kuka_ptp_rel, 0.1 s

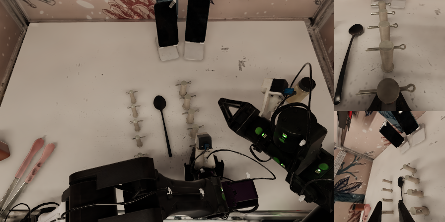R joints 35 57 22 18 0 58, 280 -107 190, 78 55 -31, 9 -59 -80, 24. L joints -79 126 72 -25 -59 -78, 216 -55 26, 86 8 -51, 9 -100 0, 19. Camera 9 30 700, 44 1 -90, 1 -100 -1

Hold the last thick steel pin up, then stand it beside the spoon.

R: GRIP(24.6)
L: PTP_REL {A1 -0.05, A2 0.15, A3 0.19, A4 -0.15, A5 -0.87, A6 -0.22}
L: GRIP(0.0)
